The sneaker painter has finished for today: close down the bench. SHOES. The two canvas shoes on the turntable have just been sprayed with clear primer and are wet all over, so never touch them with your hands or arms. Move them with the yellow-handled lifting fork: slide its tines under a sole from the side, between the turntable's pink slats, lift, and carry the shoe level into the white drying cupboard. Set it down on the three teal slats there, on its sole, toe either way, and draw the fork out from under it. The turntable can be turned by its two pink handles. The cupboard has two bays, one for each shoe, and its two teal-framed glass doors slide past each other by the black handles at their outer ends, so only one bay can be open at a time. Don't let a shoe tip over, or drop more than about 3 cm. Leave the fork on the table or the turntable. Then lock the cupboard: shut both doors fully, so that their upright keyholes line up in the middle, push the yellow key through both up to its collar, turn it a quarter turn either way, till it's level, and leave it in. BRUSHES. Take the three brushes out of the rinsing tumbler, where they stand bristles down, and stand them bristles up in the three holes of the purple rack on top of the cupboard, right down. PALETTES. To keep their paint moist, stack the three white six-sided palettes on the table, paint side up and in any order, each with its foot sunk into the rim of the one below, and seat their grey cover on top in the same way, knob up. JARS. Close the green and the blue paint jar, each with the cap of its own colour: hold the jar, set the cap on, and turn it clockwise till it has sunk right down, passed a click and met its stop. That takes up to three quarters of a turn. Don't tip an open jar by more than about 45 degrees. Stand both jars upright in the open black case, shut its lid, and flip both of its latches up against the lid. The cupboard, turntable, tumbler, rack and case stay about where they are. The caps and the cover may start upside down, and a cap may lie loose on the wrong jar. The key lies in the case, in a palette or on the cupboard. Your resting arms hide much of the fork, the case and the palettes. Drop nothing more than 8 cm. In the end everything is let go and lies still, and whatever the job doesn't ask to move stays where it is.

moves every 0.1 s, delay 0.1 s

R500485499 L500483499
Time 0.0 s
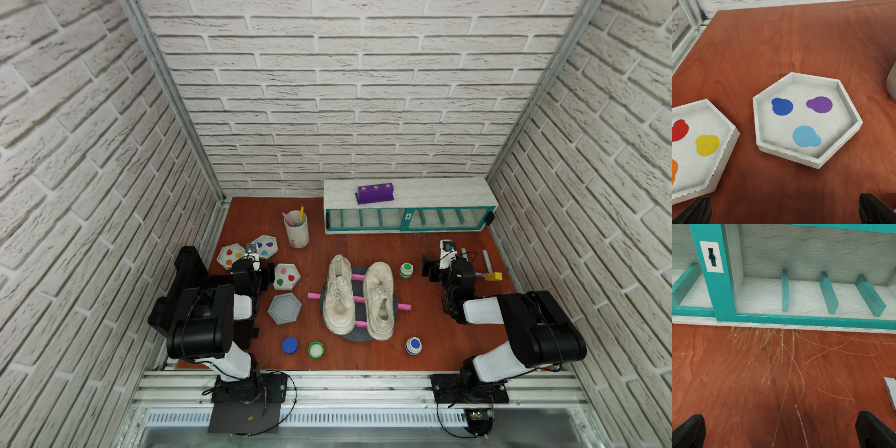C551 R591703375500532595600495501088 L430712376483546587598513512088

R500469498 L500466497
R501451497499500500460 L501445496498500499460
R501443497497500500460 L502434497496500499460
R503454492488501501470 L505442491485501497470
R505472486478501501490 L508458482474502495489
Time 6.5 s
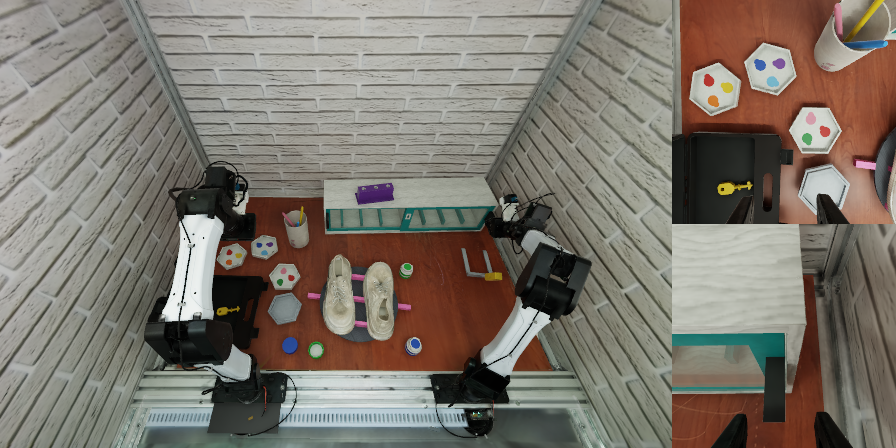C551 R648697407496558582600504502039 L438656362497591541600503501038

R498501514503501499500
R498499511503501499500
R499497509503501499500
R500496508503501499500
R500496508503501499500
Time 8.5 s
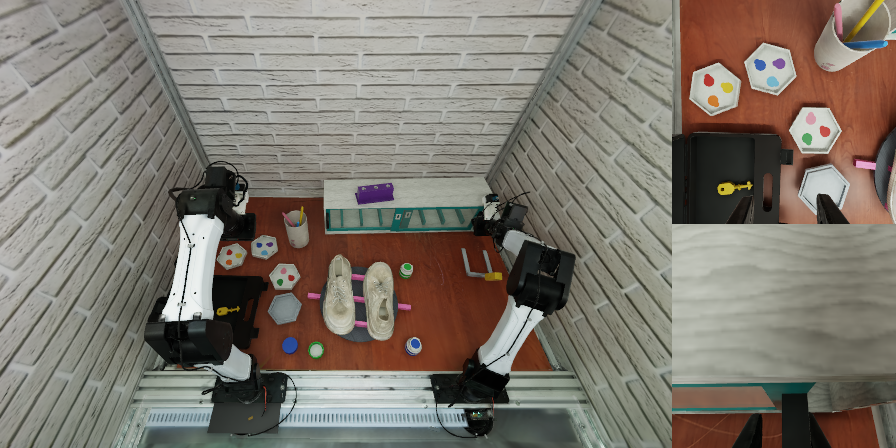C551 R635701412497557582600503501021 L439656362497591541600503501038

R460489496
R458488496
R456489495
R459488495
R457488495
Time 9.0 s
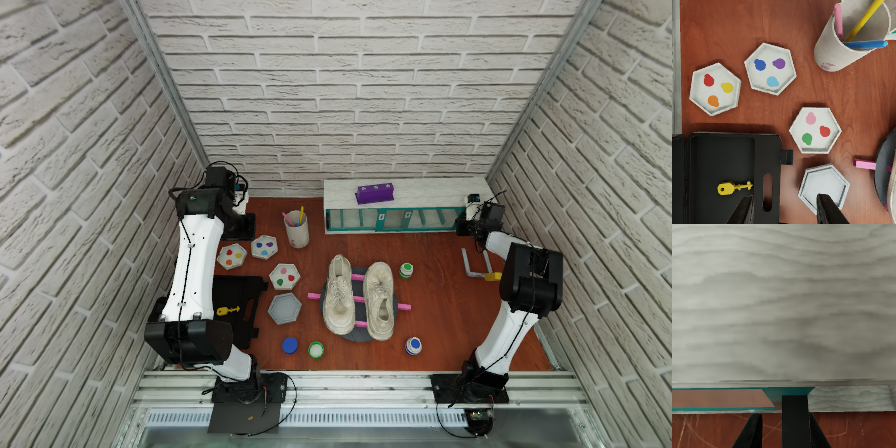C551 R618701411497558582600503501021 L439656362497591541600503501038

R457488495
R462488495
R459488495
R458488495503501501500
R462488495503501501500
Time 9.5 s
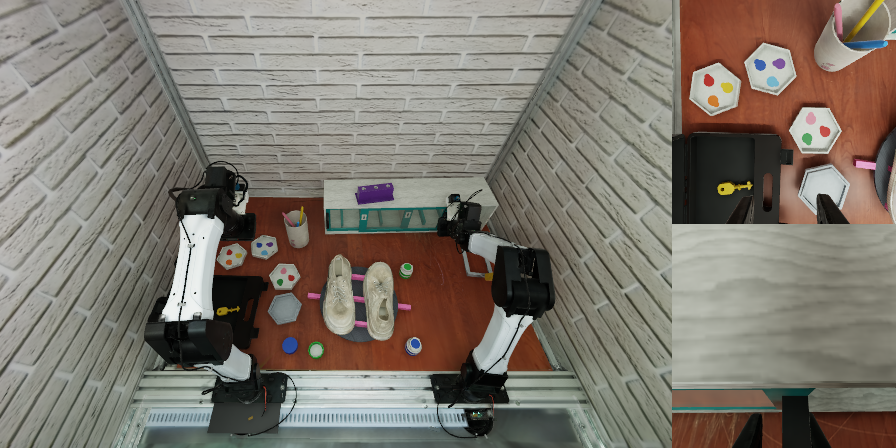C551 R602701411497558581600503501021 L439656362497591541600503501038

R459488495503500501500
R459488495
R465488495503501501500
R466488495503501501500
R469488495503501501500
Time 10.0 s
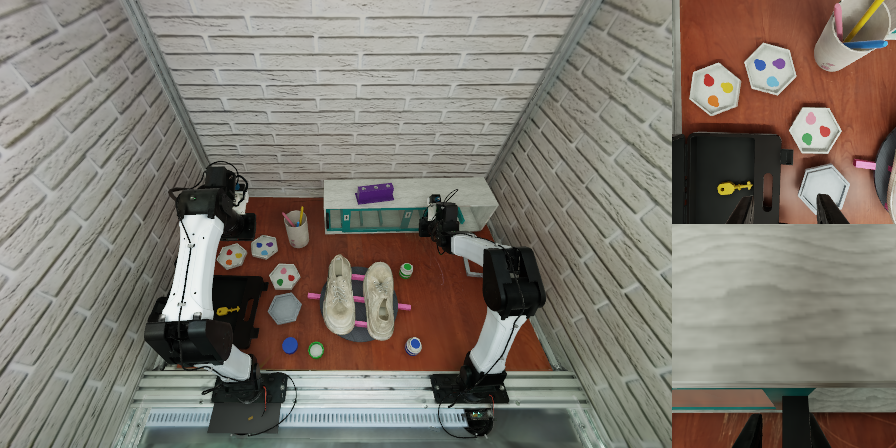C551 R586701411497558582600503502021 L439656363497591541600503501038

R473488496
R475489496
R478489497
R479489498
R485489499
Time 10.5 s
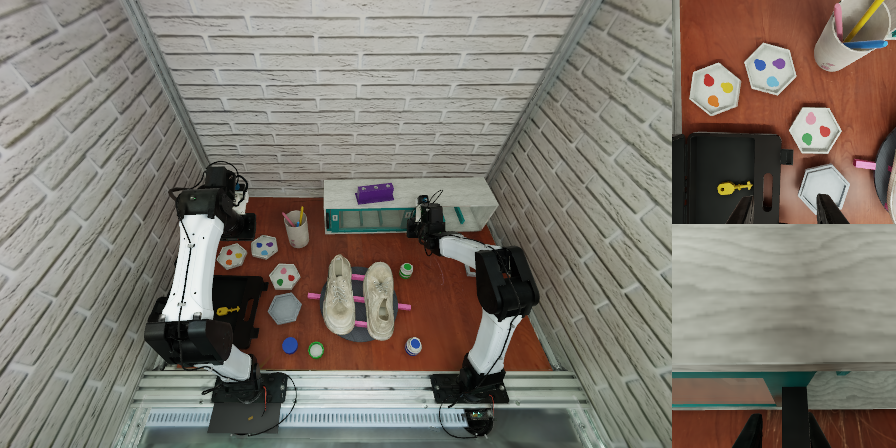C551 R576701410497557582600503502021 L439656363497591541600503501038

R491489500
R493490500
R493490500
R499488498502498501514
R505487496502498501514
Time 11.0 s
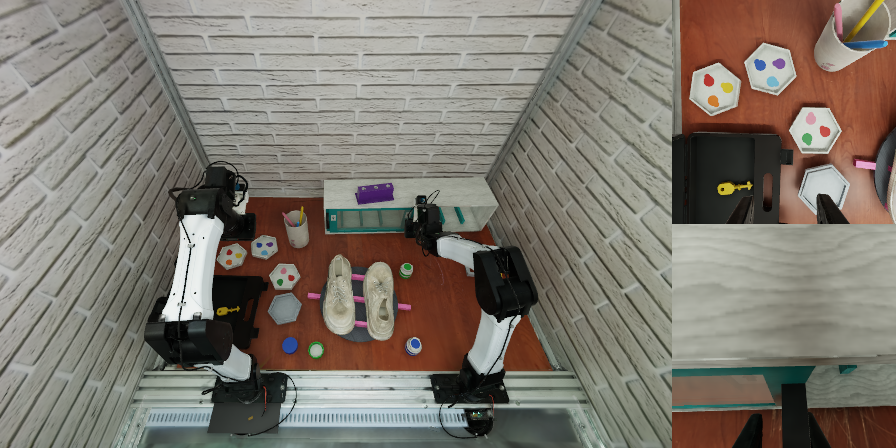C551 R575701410499557582600502500024 L439656363497591541600503501038

R507479485502499501508
R509472474
R515470463501500500521
R520474459499501499521
R527485458496501499511
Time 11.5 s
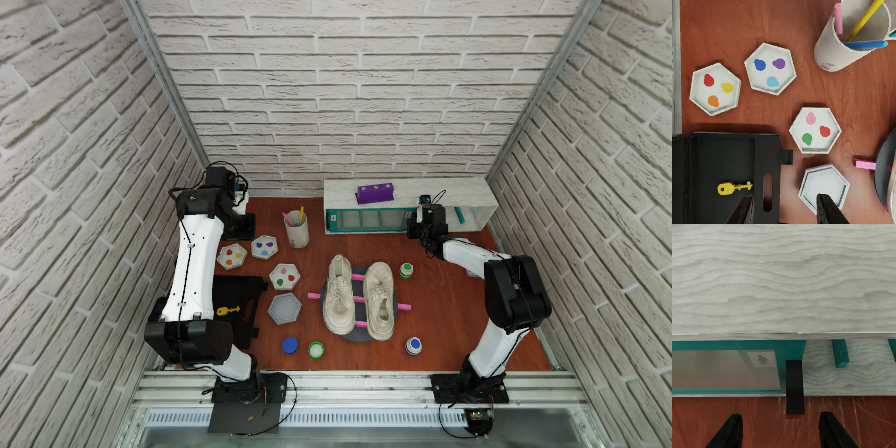C551 R575692404496554584600504502049 L439656363497591541600503501038

R533495457494502498500
R534500458493502498500
R532501457493501498500
R531500457494501498500
R531499456494500498500
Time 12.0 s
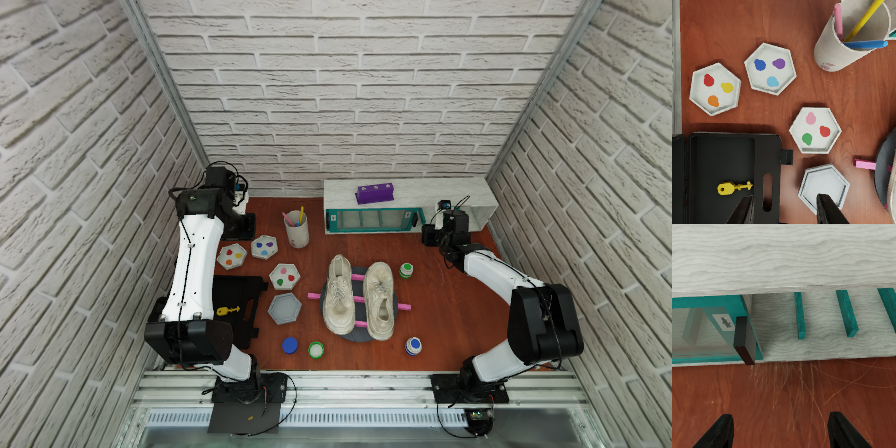C551 R586686390499556583600505498055 L439656363497591541600503501038

R531500455494500498500
R530501455493500498500
R529503455493500498500
R528504455492500498500
R527505454492499499500
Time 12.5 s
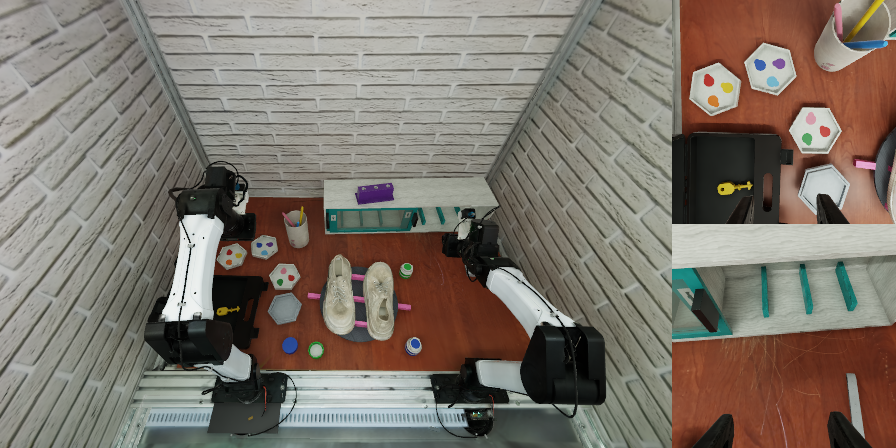C551 R599682376503557582600503493055 L439656363497591541600503501038

R527506454492499499500
R526508453492499499500
R524510453491498500500
R522511454491498500500
R522513455491497501500
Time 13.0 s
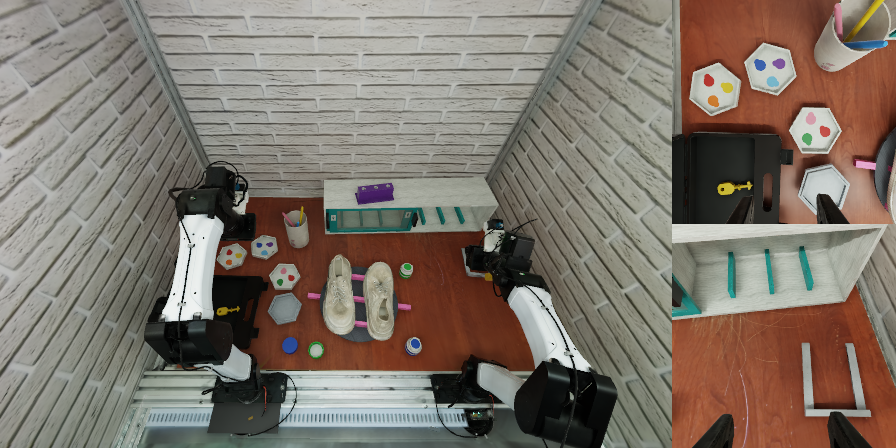C551 R613678362508560580599502488055 L439656363497591541600503501038

R521514455491497501500
R518515458492497501500
R514520463492496502500
R510522469493495503500
R507524473493495503500
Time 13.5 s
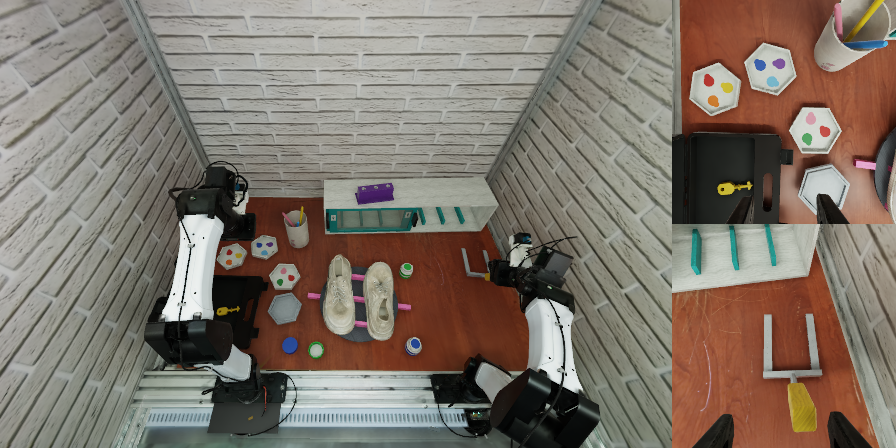C551 R625678348512564576599500484055 L439656363497591541600503501038

R500521481495495503500
R496523487495495503500
R495524491496496504500
R497524492496497504500
R499521493497498503500
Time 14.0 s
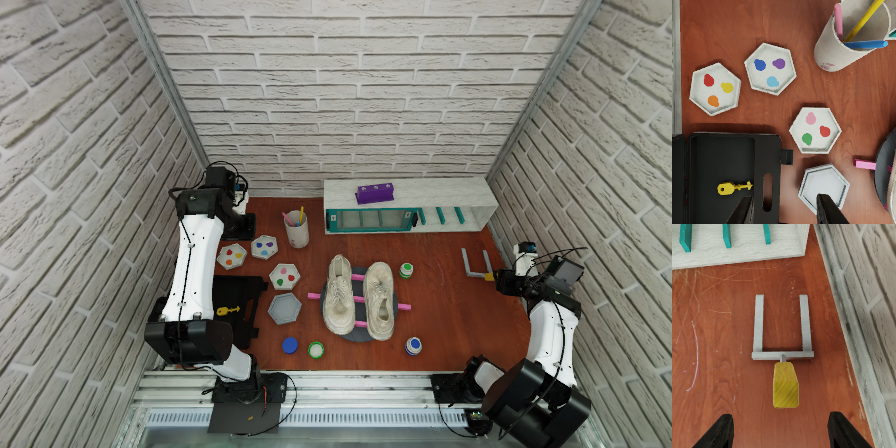C551 R628684344510567574599501486055 L439656363497591541600503501038

R500517495498498502500
R500515495
R500515495
R500516495
R499513495
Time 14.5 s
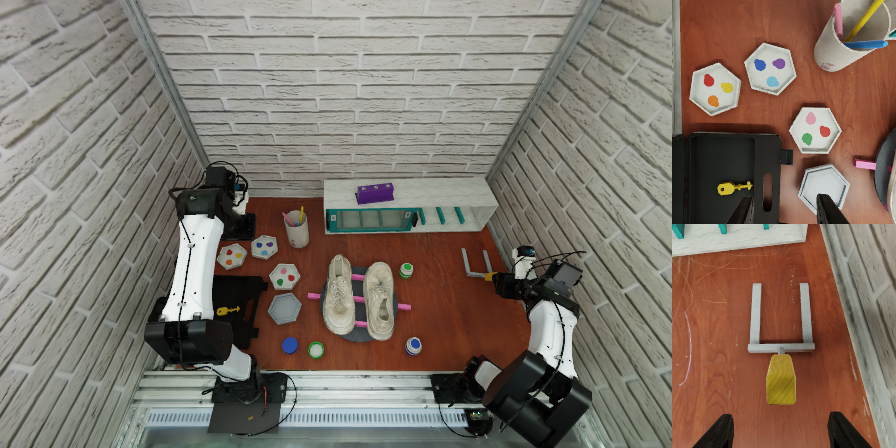C551 R629688343508569572599502486055 L439656363497591541600503501038

R498510495
R497507496
R497507495
R497508495
R496508495
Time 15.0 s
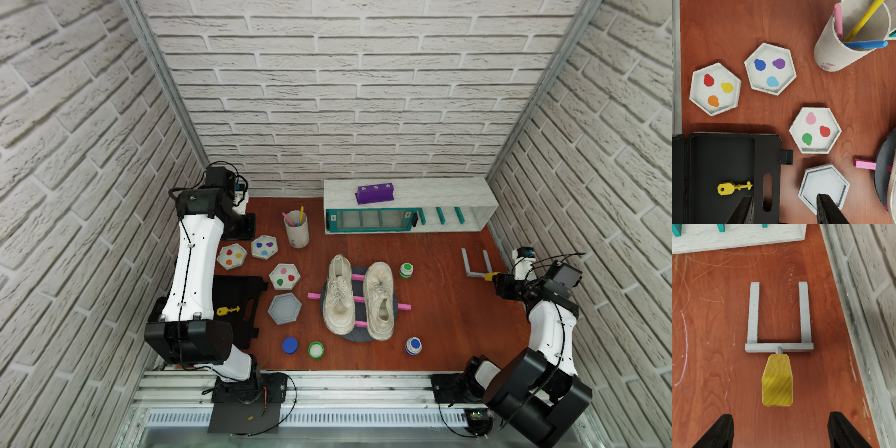C551 R630689343508568573599502487055 L439656363497591541600503501038

R496506496
R497503497
R499501498
hold
hold
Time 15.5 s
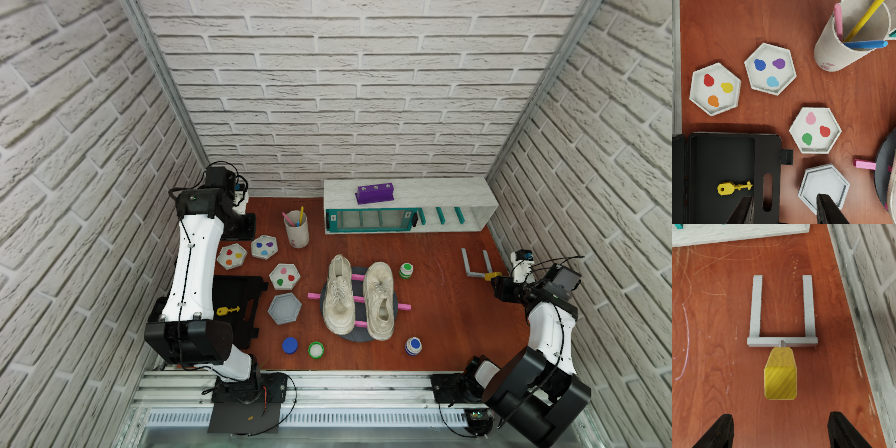C551 R629691342507569572599503488055 L439656363497591541600503501038

hold
hold
hold
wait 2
R501510508
R502519517
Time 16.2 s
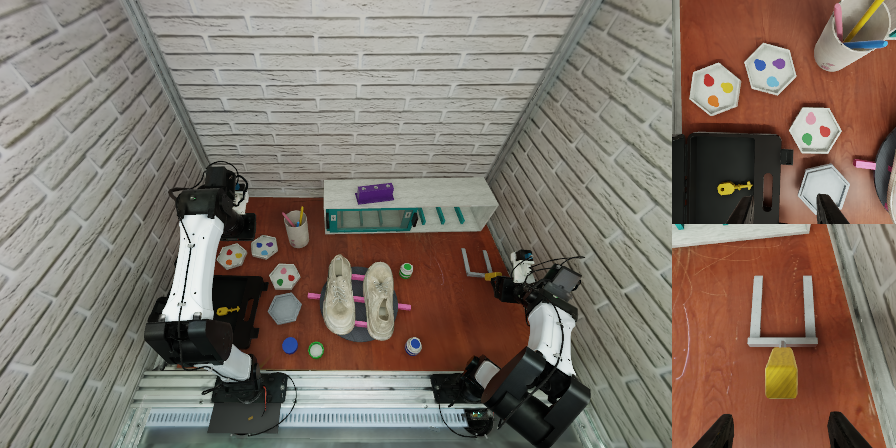C551 R629691342507569572599503488055 L439656363497591541600503501038

R504525524
R506526527
R510517525501503497500
R511510522502503497500
R510503516503503497500
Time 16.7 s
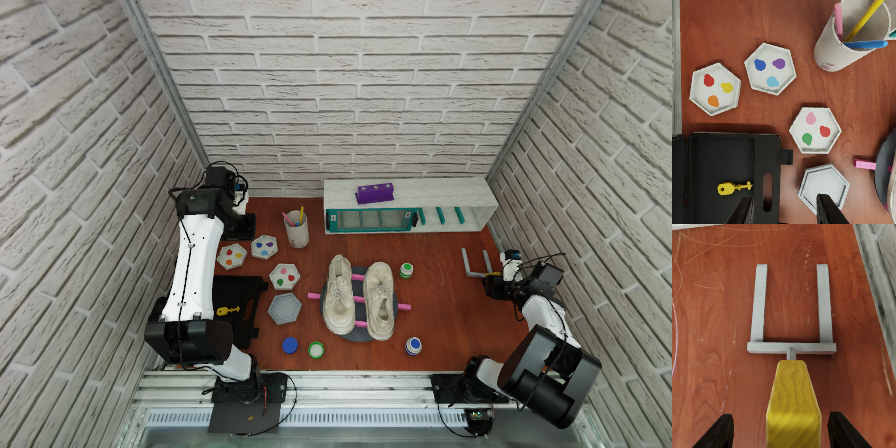C551 R628701349503571570599506490055 L439656363497591541600503501038

R508500511502503497500
R506498507502503497500
R504500505
R503501504
R503501503
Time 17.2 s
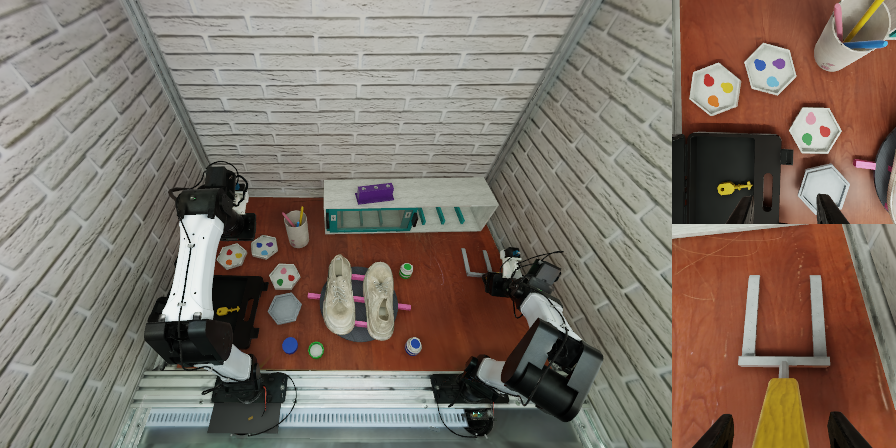C551 R630701351506569572599504489055 L439656363497591541600503501038

R502501503500501499460
R502501501499501500460
R501501501499501500465
R501501500499500500479
R501501500499500500479
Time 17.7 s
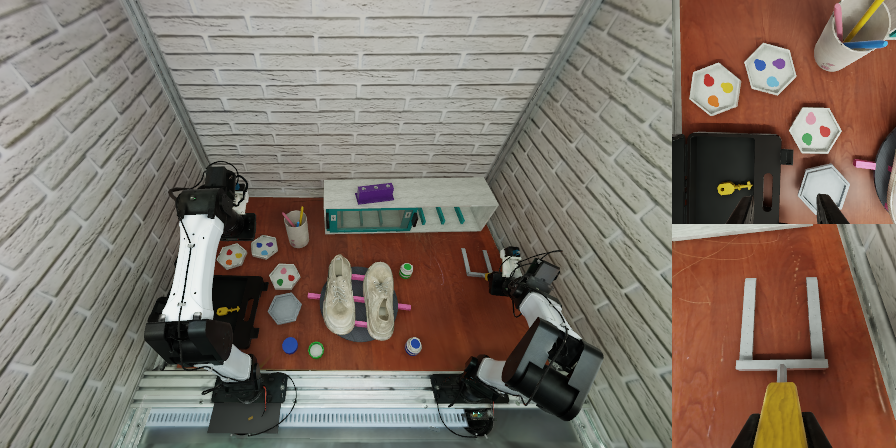C551 R630701352507569572599503487022 L439656363497591541600503501038

R500501500499500500479
R500488499
R500475499
R495467495500495500490
R490461492501491500490
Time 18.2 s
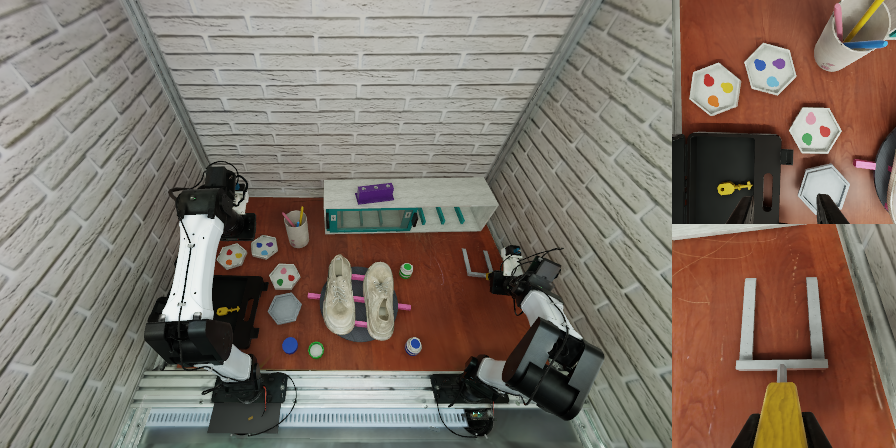C551 R631700352507571570599503487022 L439656363497591541600503501038

R481458486503483499490
R474456482503477500490
R467462478503472501490
R462468476503469501490
R459476475503468502490
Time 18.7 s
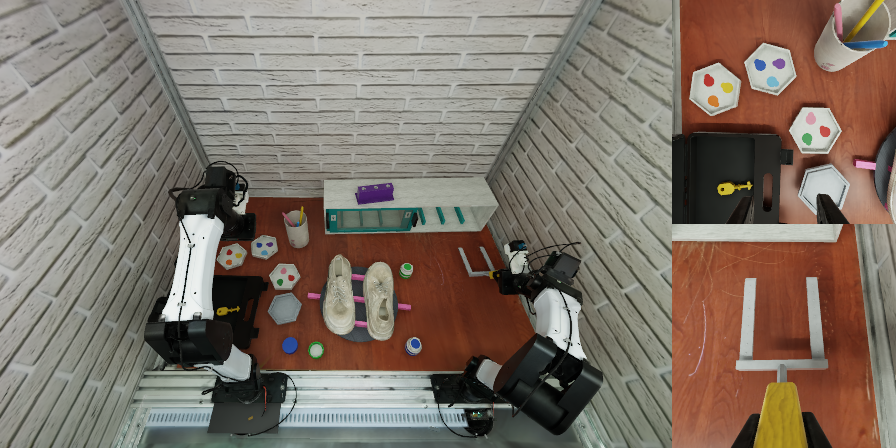C551 R626688347495572569600502505022 L439656363497591541600503501038

R458480474504468502490
R458483475505468503490
R458483475506467503490
R458484475506467503490
R458486475506468503490
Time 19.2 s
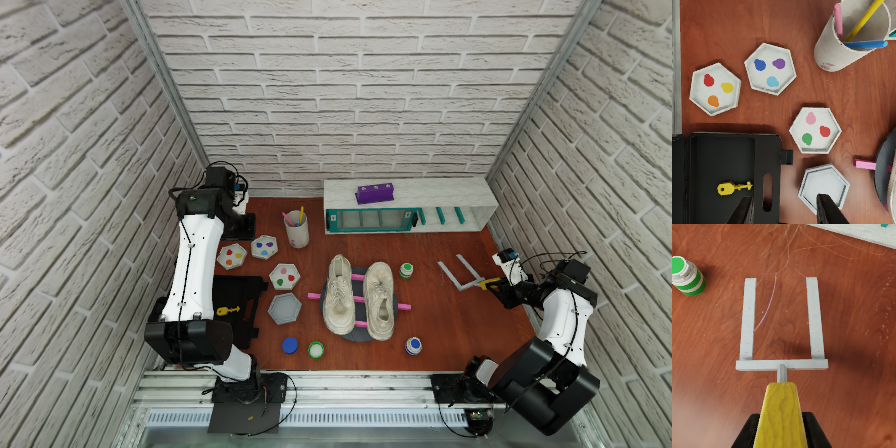C551 R616685338471574561592503539022 L439656363497591541600503501038

R459490474505469504490
R459492473505469505490
R460495473505470506490
R460498473505471506490
R462503475505474506490
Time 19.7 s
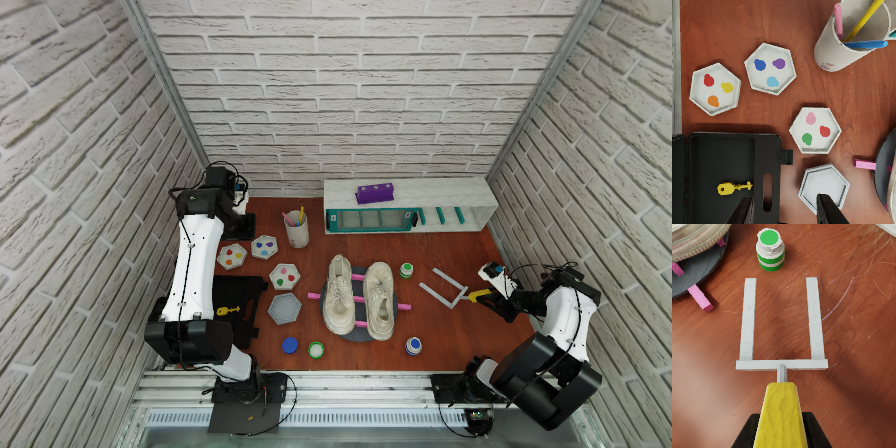C551 R605686330452574547571502570022 L439656363497591541600503501038

R464507477503477507490
R467508480502481508490
R473504484502486508490
R477503486501490507490
R480501488500492507490
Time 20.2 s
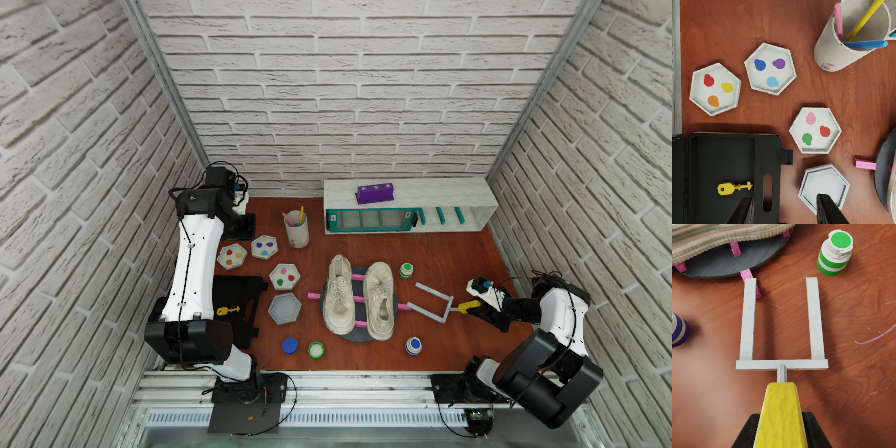C551 R598691325442573535552500586022 L439656363497591541600503501038

R481501489500493507490
R482501489499494507490
R483501489499495507490
R484501489499495506490
R484501490499496506490
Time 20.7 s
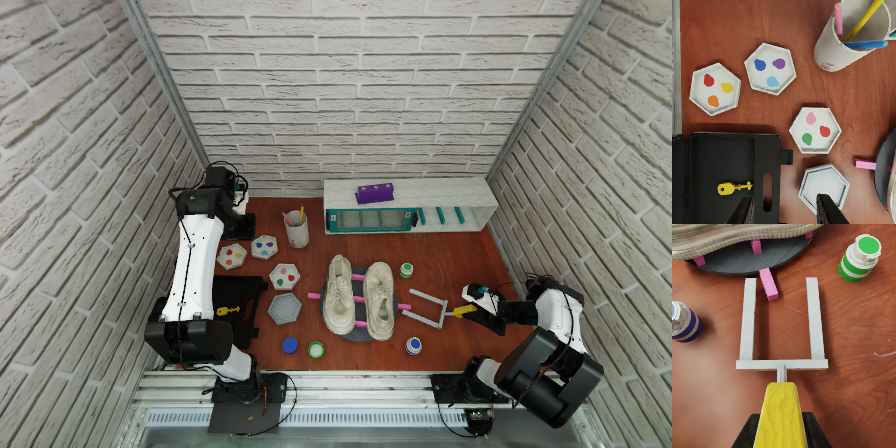C551 R595694323438572531544500590022 L439656363497591541600503501038

R486500491499497506490
R488497493499498506490
R489496494499499505490
R490495494499500506490
R489495494499500506490
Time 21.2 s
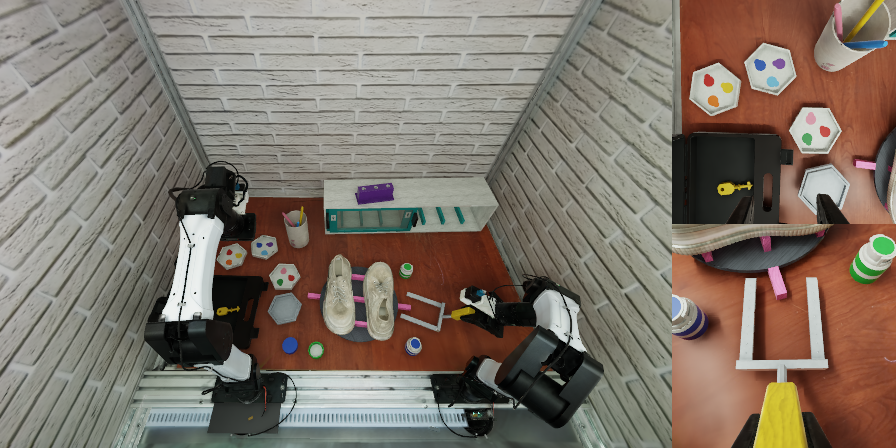C551 R594695322437572529541500591022 L439656363497591541600503501038

R489494494499500506490
R490494495499500506490
R491494496499501505490
R493495497500501504490
R495496499500501503490
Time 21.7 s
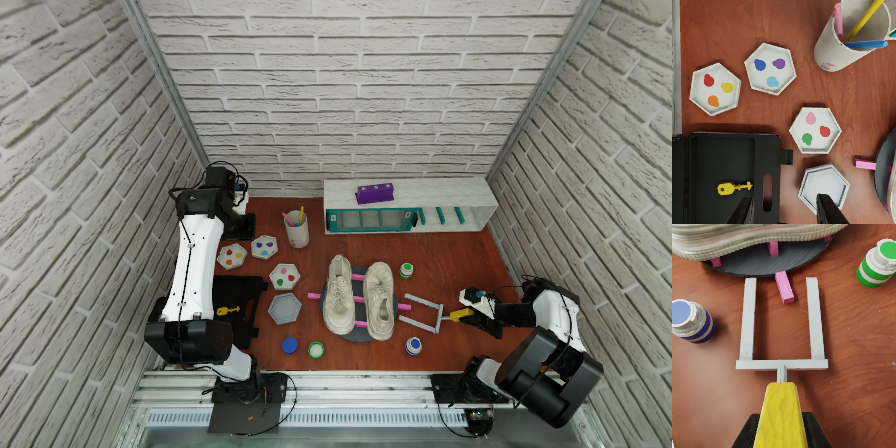C551 R592695321435571527541502591022 L439656363497591541600503501038

R497497500
hold
hold
hold
hold
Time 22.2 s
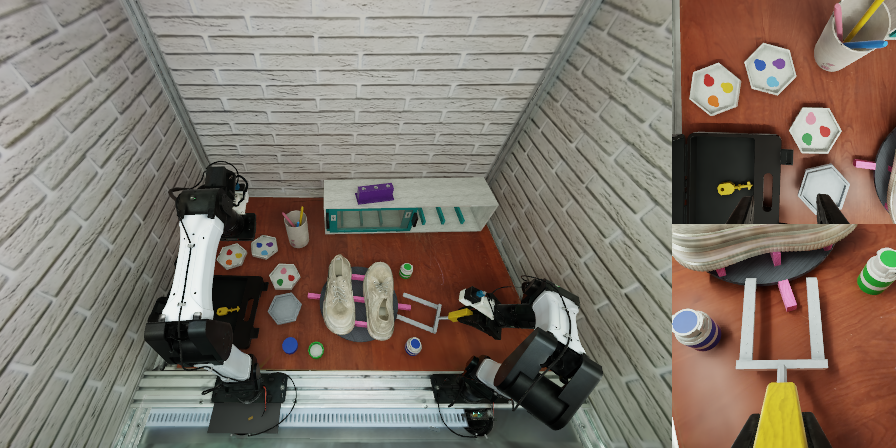C551 R591694320433569528541503591022 L439656363497591541600503501038

R494502506500497500490
R487503511500494501490
R480503518501491501490
R479503523501491500490
R479502528502491499490
R480501532503491499490
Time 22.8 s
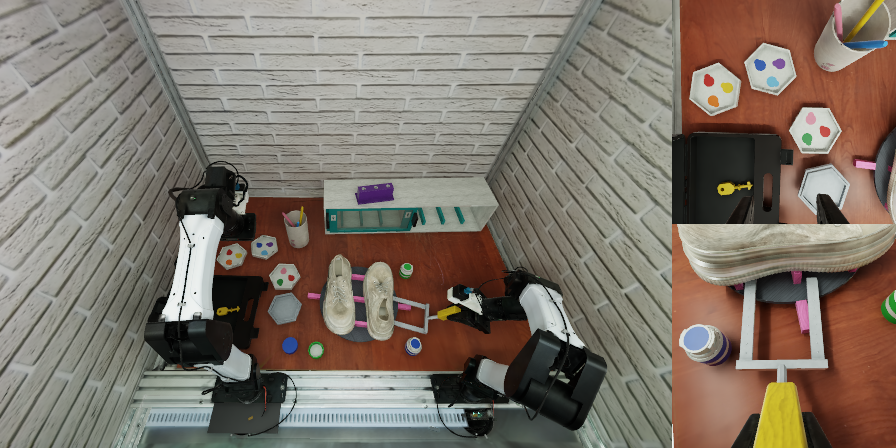C551 R582695323429568516527506596022 L439656363497591541600503501038

R481499534504492499490
R479499534504493499490
R478498529504496499490
R478497525505499499490
R482497522505502499490
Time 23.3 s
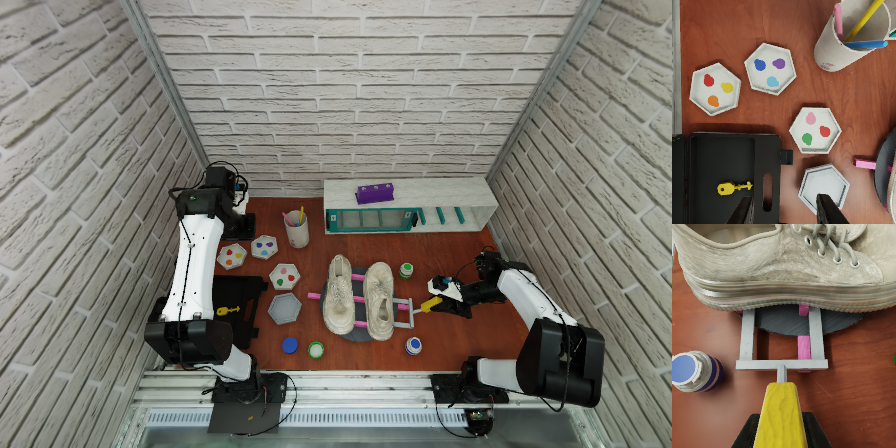C551 R571696330427568504513507599022 L439656363497591541600503501038

R485497520505503499490
R488496518505503500490
R489496517506503500490
R491497515506503500490
R492497514506503500490
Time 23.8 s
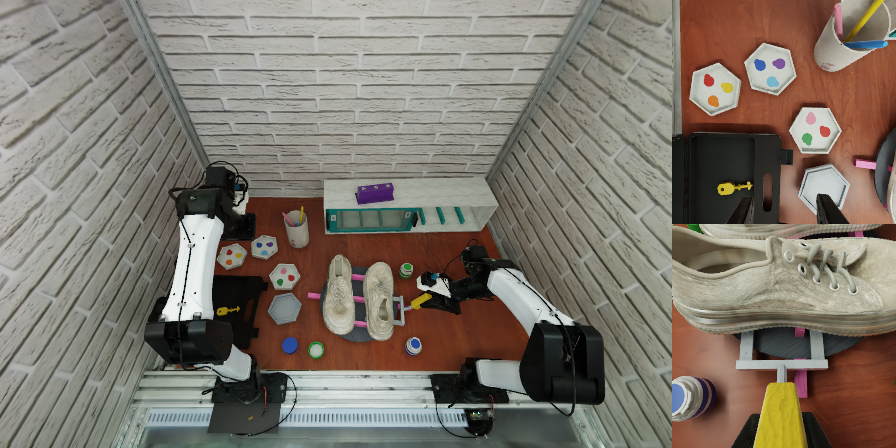C551 R565696332427569504513508599022 L439656363497591541600503501038

R492498513505502500490
R491498513505502500490
R492499513505501500490
R495499512506502500490
R498499512506502499490
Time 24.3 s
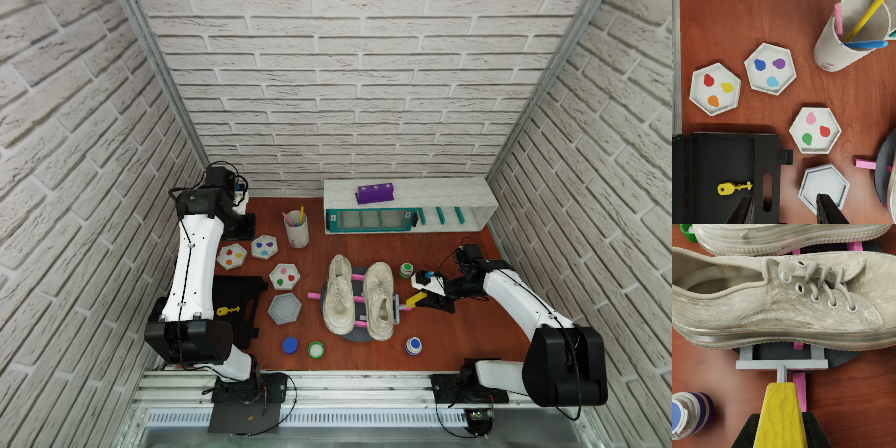C551 R561695333427568504513508599022 L439656363497591541600503501038

R500499511506501499490
R500498512506501499490
R501498512506501499490
R501498512507501499490
R501498510506500499490
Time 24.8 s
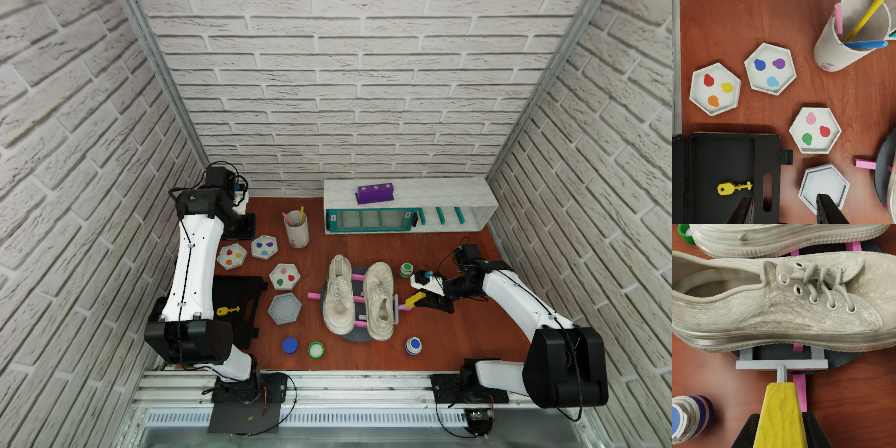C551 R561696333427568505515508599022 L439656363497591541600503501038

R501499508505500499490
R501500505503500499490
R501500503
hold
hold
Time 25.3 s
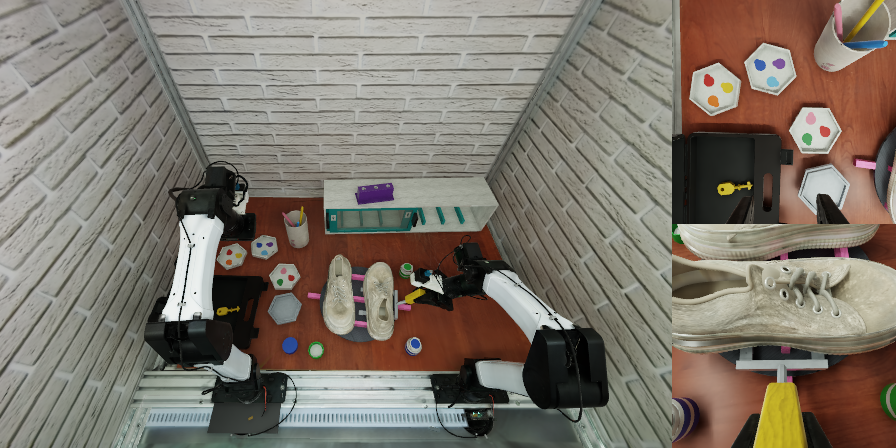C551 R561695336427568508515504599022 L439656363497591541600503501038

hold
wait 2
R499494499
R499488499
R499483500
R499479501500500501490
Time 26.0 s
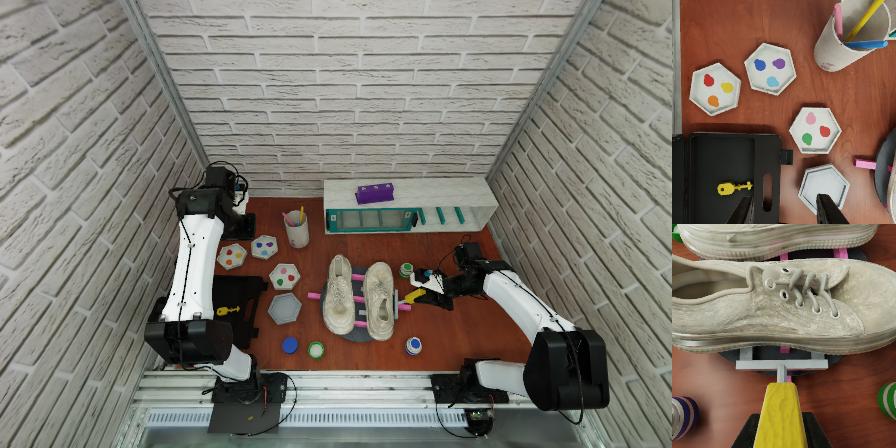C551 R561694336428569509515502599022 L439656363497591541600503501038

R499478499
R498474500
R496467501501500504490
R494462501502499506490
R495459503503501507490
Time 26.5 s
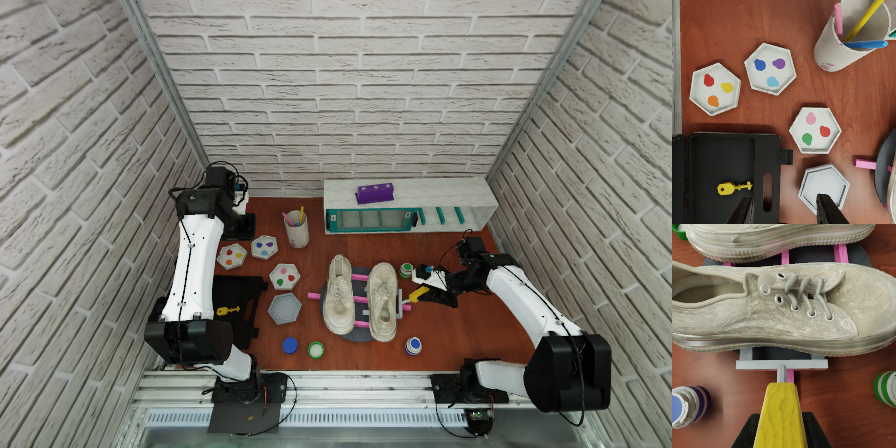C551 R563689335432573507516505599022 L439656363497591541600503501038

R496459504503502508490
R503467508502508508490
R510473513502513507490
R517478519502519507490
R520479525503522507490
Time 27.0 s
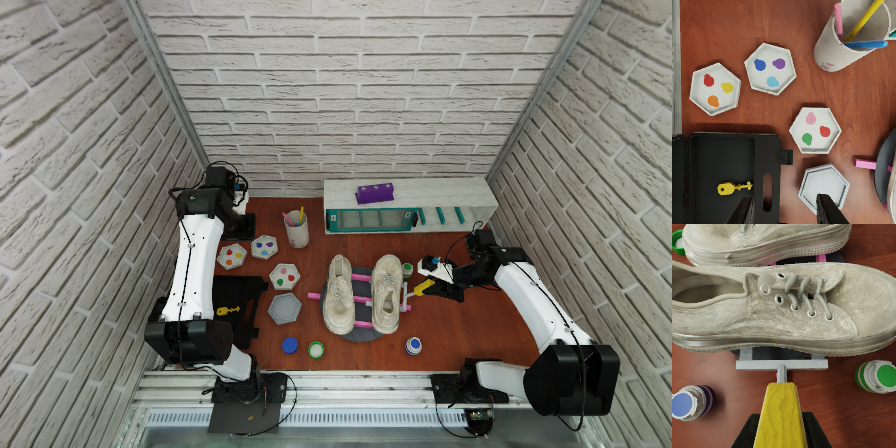C551 R566682337433573513524505597022 L439656363497591541600503501038

R522479529505523507490
R523479532507524506490
R524479534508524505490
R525480534508524505490
R526482535509524505490
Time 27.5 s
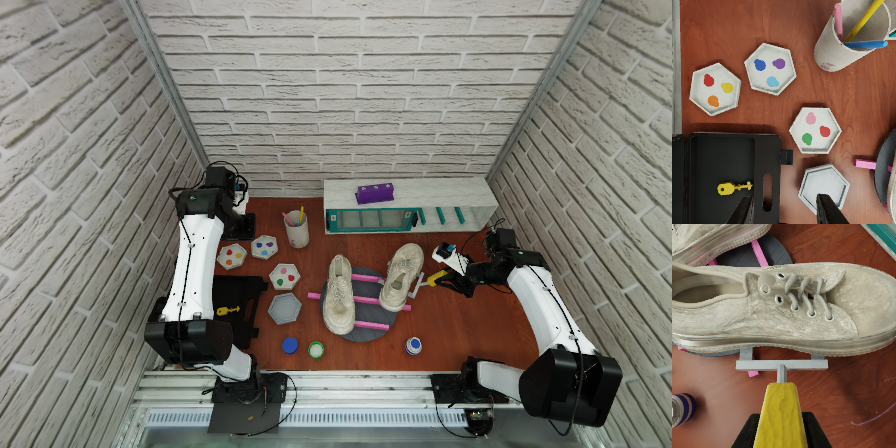C551 R577680343440573531553508584022 L439656363497591541600503501038

R527483536509525504490
R528484537510525503490
R529484538510525502490
R531485539511525502490
R533486540512526501490
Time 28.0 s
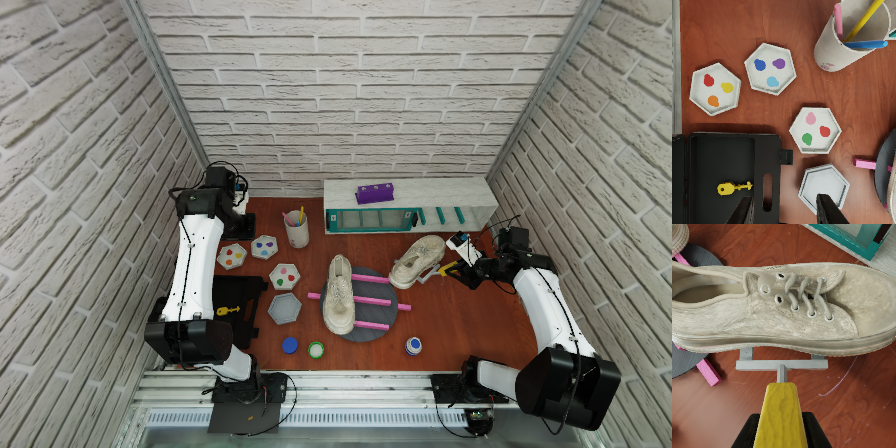C551 R588681350453575548578509562022 L439656363497591541600503501038

R534488542512526501490
R535489543512526500490
R535488544513525499490
R535489545513524498490
R534488544514522498490
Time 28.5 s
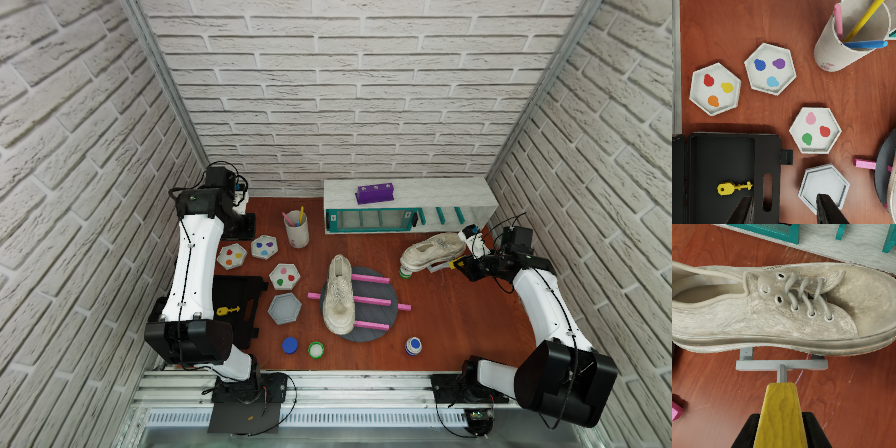C551 R598684356471576558593509535022 L439656363497591541600503501038

R532487543515520497490
R528483539515516497490
R525481537516514496490
R523479536516512496490
R521478535516510495490
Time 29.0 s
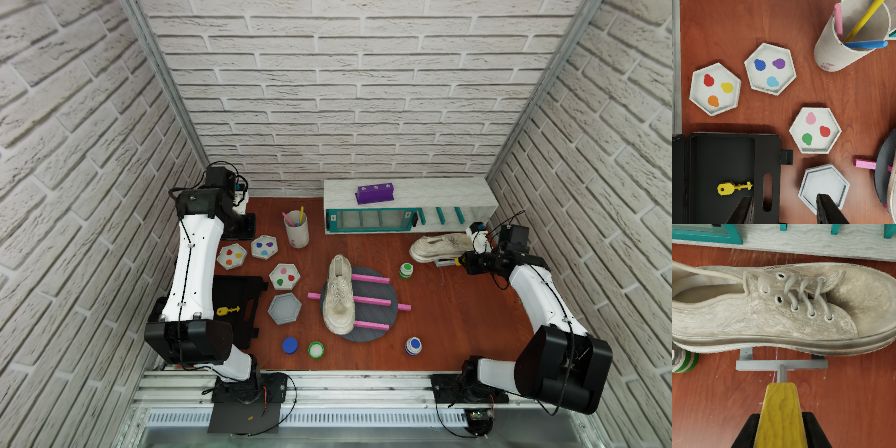C551 R605688361484578561599509514022 L439656363497591541600503501038

R520478535516509495490
R519478534516508495490
R519476534516508495490
R518475534517507495490
R517474533517506495490
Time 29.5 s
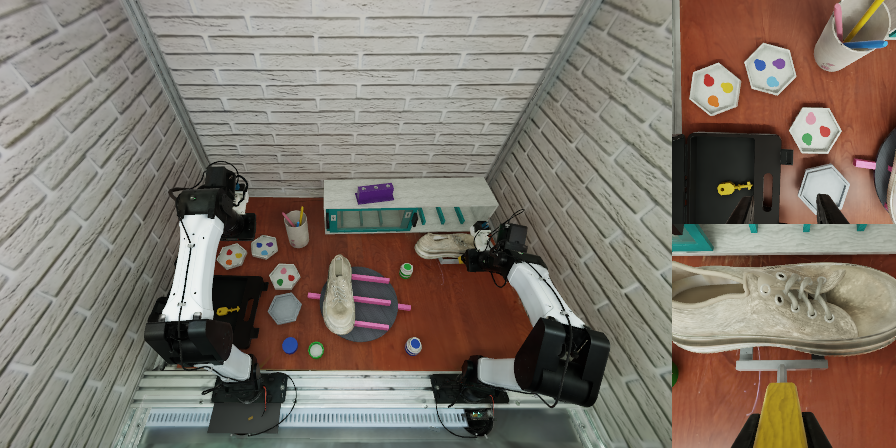C551 R608690363491578562600508504022 L439656363497591541600503501038

R514473532517504495490
R513472530517502495490
R511472529517501494490
R511471529517501494490
R511471529517501494490
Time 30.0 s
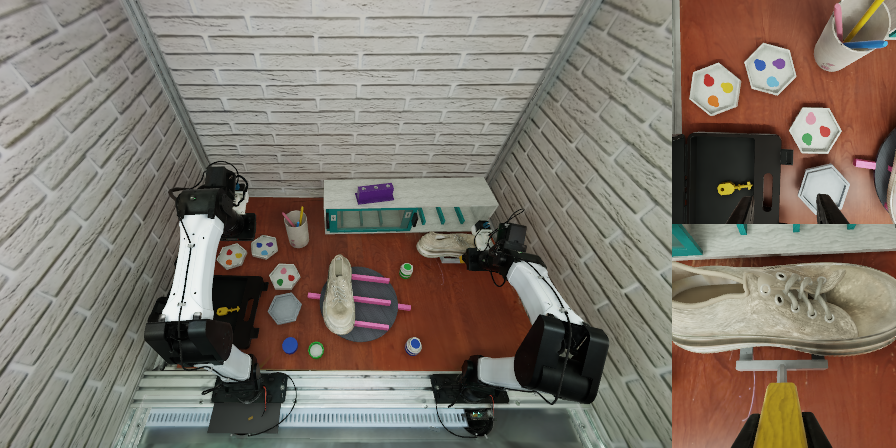C551 R609691364493578562600508500022 L439656363497591541600503501038

R511471529517501495490
R510472528516501495490
R509474525515500495490
R508476522513500496490
R507479519511500496490
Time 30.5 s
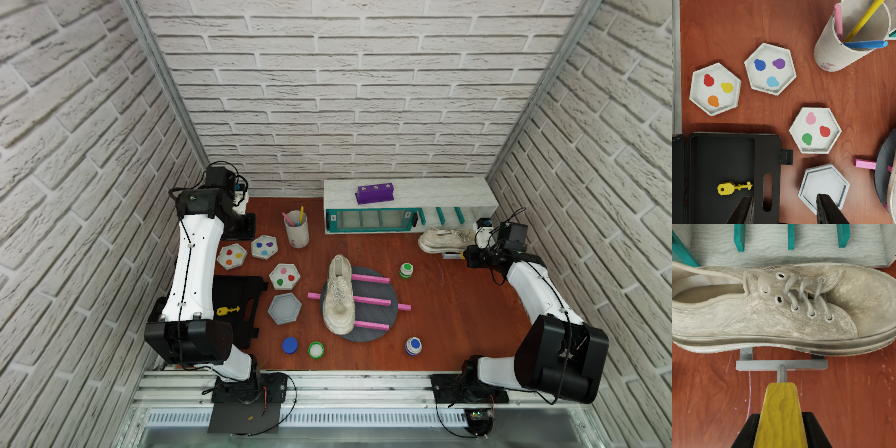C551 R611689367495575566600506500022 L439656363497591541600503501038

R506482516509500497490
R504486512508500498490
R503492508505500498490
R501496504
hold
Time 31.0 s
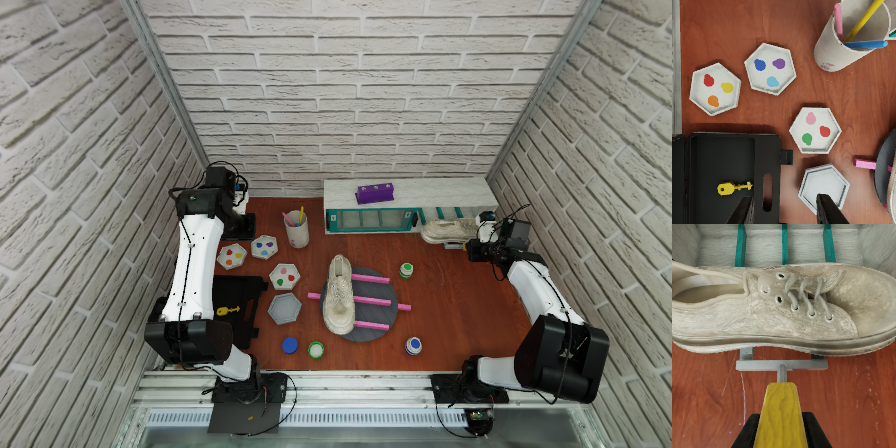C551 R612684372497569572600503500022 L439656363497591541600503501038

hold
hold
R500508502 L514503496499500499462
R501514504500499500490 L529507493498499498462
R501515504 L528507492498499498485
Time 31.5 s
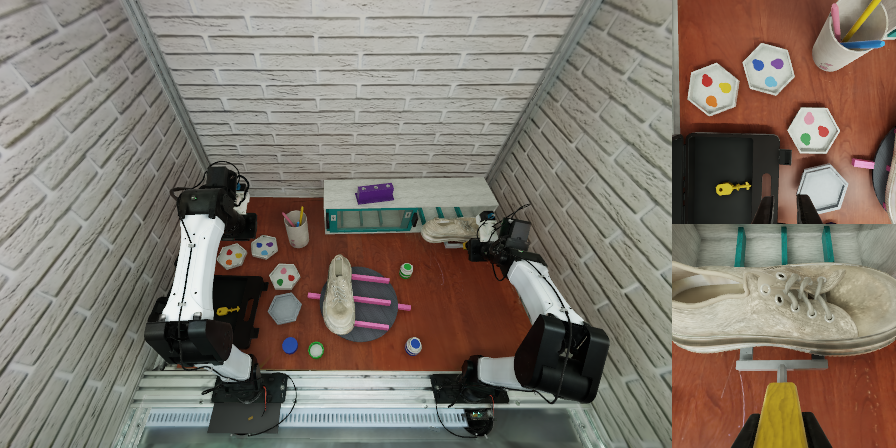C551 R612684372498568573600503500022 L441657362498591541600502500007

R500518506 L529507490498496498500
R498519506 L529504489499494498500
R498522508 L534505487499494498500
R497519512 L539506486499494497500
R496514516 L537507487498493497500
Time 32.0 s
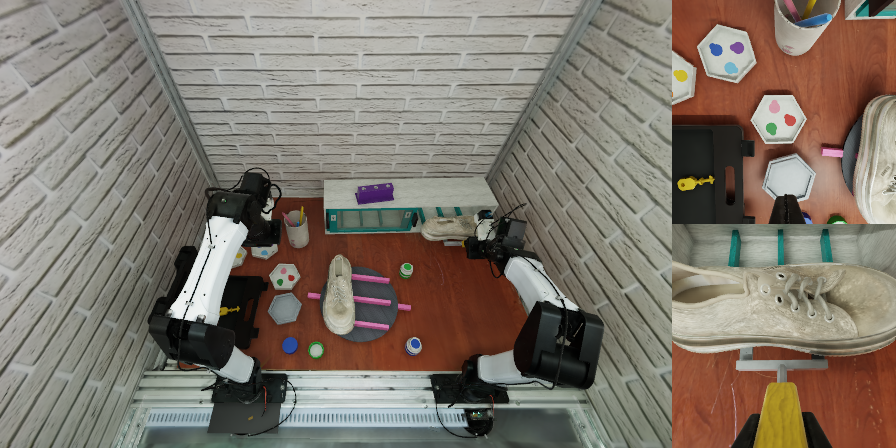C551 R613688377498568574600503500022 L457661359502593536600499498000

R496508520 L536507488498492497500
R497500524 L535508489498492498500
R499495527 L535511489497492498500
R498494527 L536514491496492499500
R498496526 L536516492496492499500
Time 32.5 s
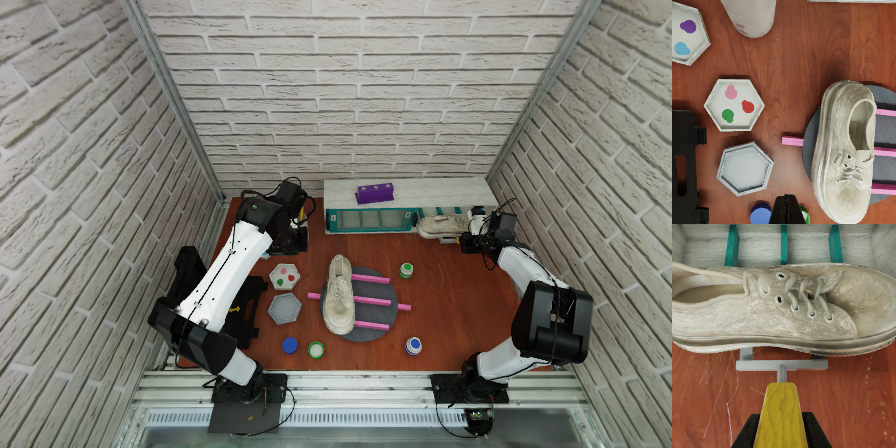C551 R613692385497569572600503502022 L475662353505594533600494500000

R497499524 L537516492496492499500
R498501523 L537514493497492498500
R498501523 L537513493498492498500
R498501523 L537513494498492498500
R497500523 L538511494498492498500
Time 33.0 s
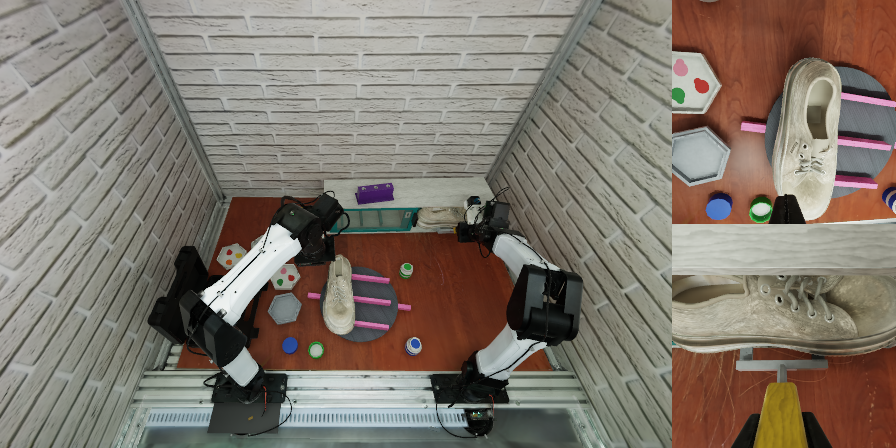C551 R613691395497568573600503502022 L492669348506596526600492504000

R497501520 L538511495499493498500
R497502517 L538512495499493497500
R497504514 L538513494499493497500
R497505511 L538514495498493497500
R497505509 L539516495498493497500
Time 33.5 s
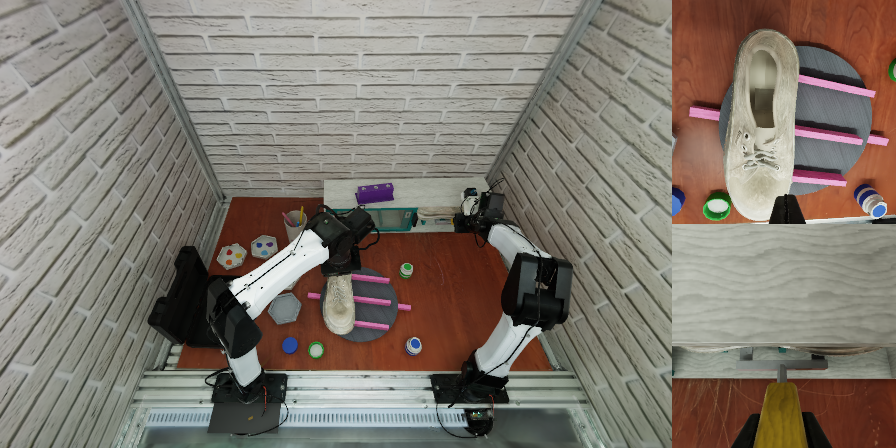C551 R613691405497567574600502502022 L509675343508597522599490508000

R497506507497500501490 L539518494498494497500
R497505503497500501490 L538520492497494497500
R497505499497500501490 L537522492497495497500
R496505496496500501490 L537523492497495497500
R496505496497500501490 L537525492497495497500
